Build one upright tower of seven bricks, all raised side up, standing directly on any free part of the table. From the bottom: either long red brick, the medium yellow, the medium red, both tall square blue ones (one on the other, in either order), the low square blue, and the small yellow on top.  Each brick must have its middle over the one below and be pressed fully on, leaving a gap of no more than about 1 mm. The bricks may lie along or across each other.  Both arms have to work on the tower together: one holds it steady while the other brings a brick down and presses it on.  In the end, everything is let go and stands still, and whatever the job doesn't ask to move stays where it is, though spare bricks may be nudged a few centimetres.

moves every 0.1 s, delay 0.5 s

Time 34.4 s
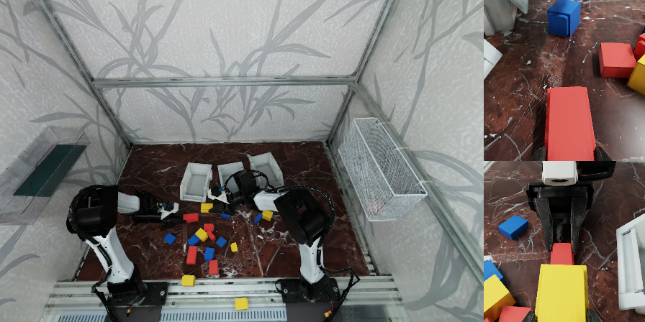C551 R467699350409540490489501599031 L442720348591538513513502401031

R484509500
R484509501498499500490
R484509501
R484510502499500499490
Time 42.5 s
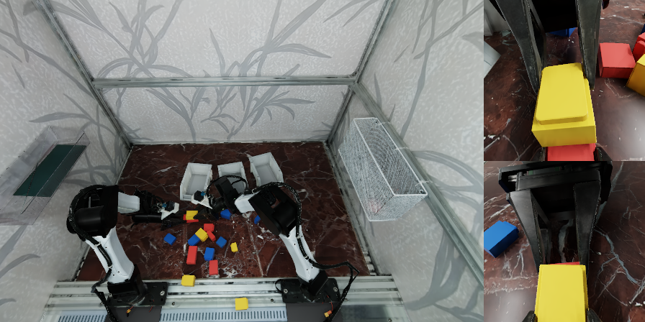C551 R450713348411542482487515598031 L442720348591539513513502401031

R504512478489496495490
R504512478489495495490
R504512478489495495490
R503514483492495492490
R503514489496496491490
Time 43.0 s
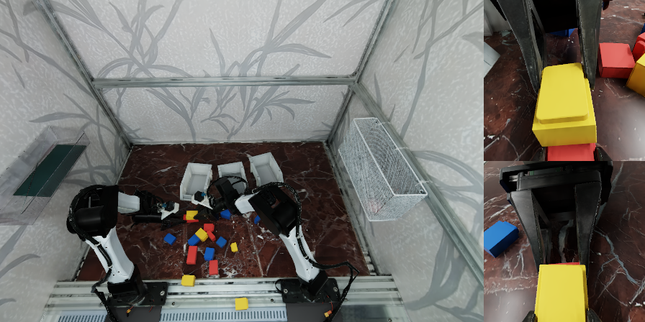C551 R450713348411541482487514598031 L442720347591539512513502401031

R504517489499496489490
R506521489502498487490
R508525491505500488490
R510529492508502488490
R512532494508503488490
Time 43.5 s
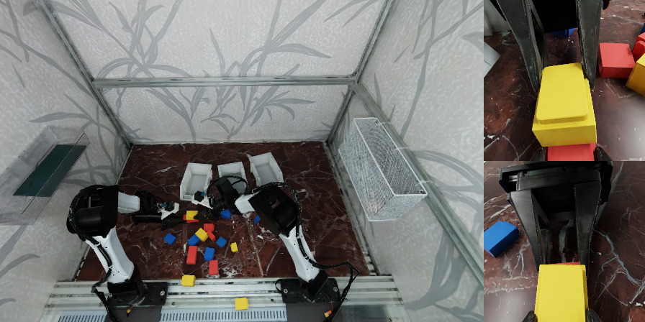C551 R450713348411542482487515598031 L442720347591539512513502401031

R513534496507504487490
R514537495503505484490
R516539494499506481490
R516539494497506481490
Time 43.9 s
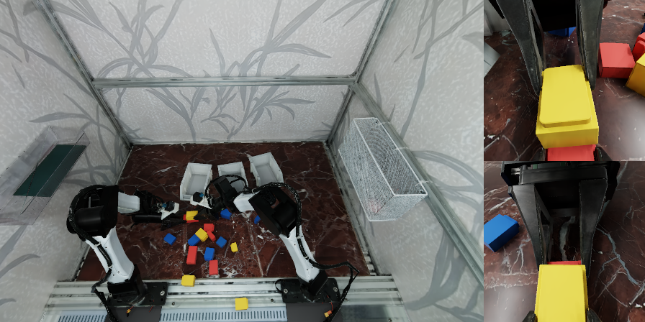C551 R450714348413545482485510598031 L442720347591539512513502401031

R517539494496506482490
R517538494496505483490
R517538494496505483490
R513529495497503488490
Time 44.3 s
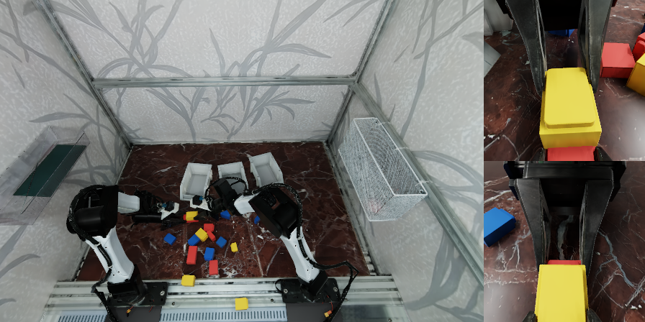C551 R450714348412546486485500599031 L442720348591539513513502401031

R509520497498502493490
R504510499499501495490
R499499502500500498490
hold
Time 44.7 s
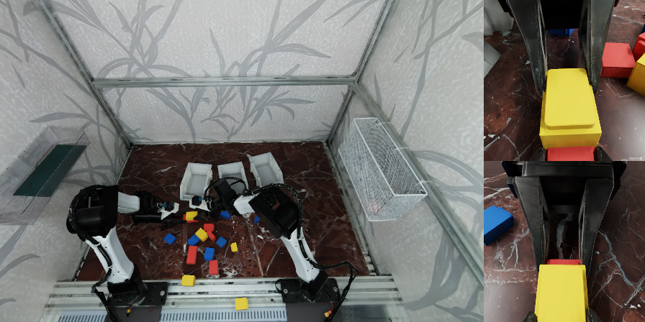C551 R450714348413548488486500599031 L442720348591539513513502401031

R500501501500501497490
hold
hold
hold
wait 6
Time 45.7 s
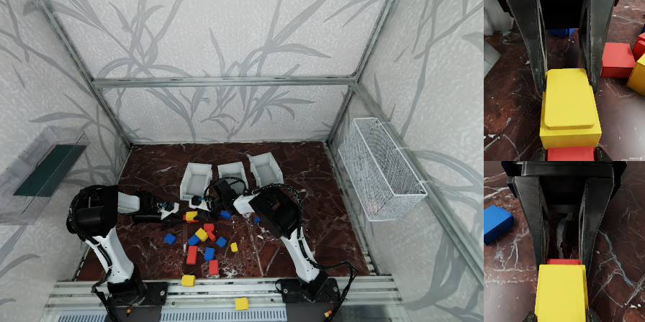C551 R450714348413548487486500599031 L442720348591539513513502401031

R500501501500500499520
R500501501500500499520
R501499501500500499518
R499490506503500503500
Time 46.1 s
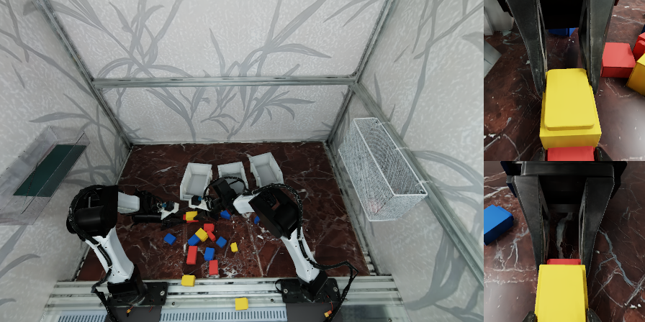C551 R450714348414549487485500599031 L442720348591539513513502401031

R501477509504500505500
R504466509504500506500
R506455509504500504500
R506444506504500502500
R508445498505500497500
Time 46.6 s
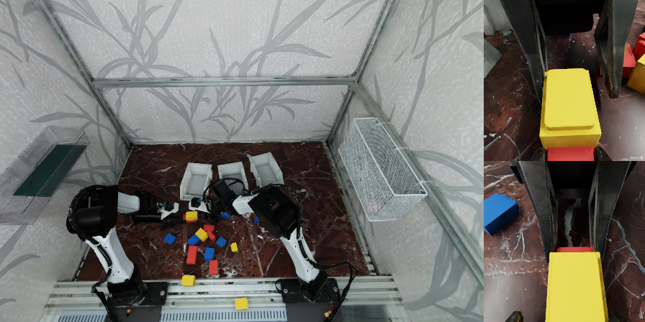C551 R451717346416553485486504599049 L442720348591539513513502401031

R508452491507501493500
R512463480507501492500
R516473473507501493500
R520481472506502494500
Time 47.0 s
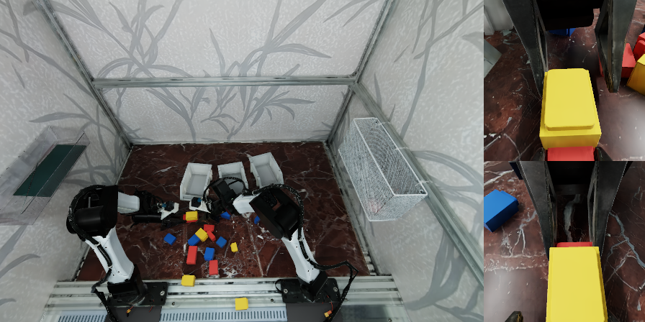C551 R453716346418556486487505599050 L442720348591539513513502401031

R522485473506503495500
R519483474506503497500
R518481473506503498500
R509479486506503502500
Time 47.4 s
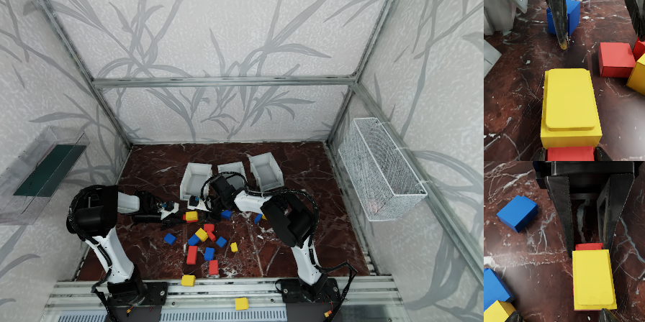C551 R457707341425564487487505599050 L442720348591539513513502401031

R509480486505504502500
R511483484505504501500
R515484474504504499500
R508482484504503502500
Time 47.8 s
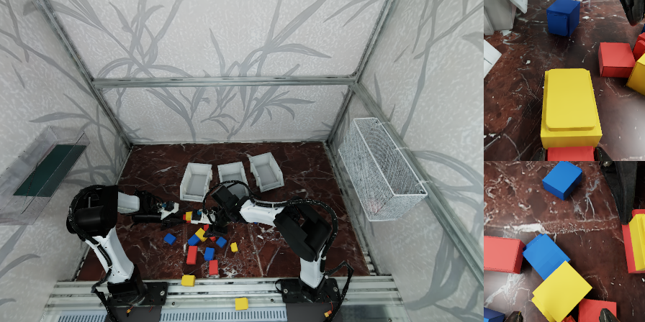C551 R466708327433574488487505599050 L442720348591539513513502401031

R508483485504504502500
R510486483504505501500
R515488474504505499500
R515486470503504499500
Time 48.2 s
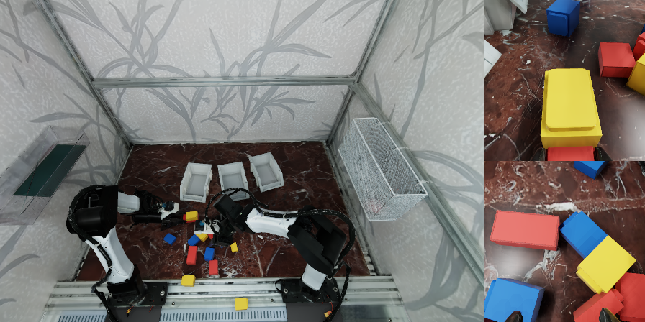C551 R472707318439578489488504599050 L442720348591539513513502401031

R515487472503505499500
R512490479503506500500
R513492478502507499500
R513492477502507499500
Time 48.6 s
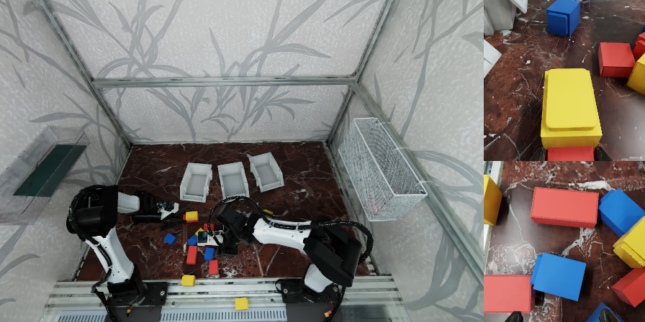C551 R478707309444582491488503599050 L442720348591539513513502401031

R508490484501506501500
R507490485501507501500
R507492485501507501500
R508493481501506501500
